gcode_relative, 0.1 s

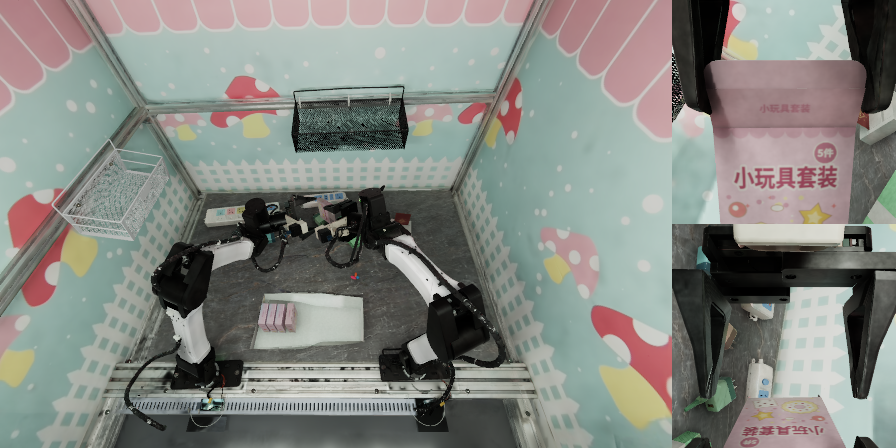R 374 -73 254, 54 73 -42, 50 13 86, 62. L 418 -25 224, 25 -97 0, -50 -12 -86, 92. Camera -152 -93 922, 60 0 -80, -3 -100 -2

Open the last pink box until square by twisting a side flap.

T1 G91 G1 X0.0 Y0.0 Z0.0 A0.0 B0.0 C0.0 S57.7
T2 G91 G1 X0.6 Y-2.5 Z-0.1 A0.0 B0.0 C0.0 S92.8
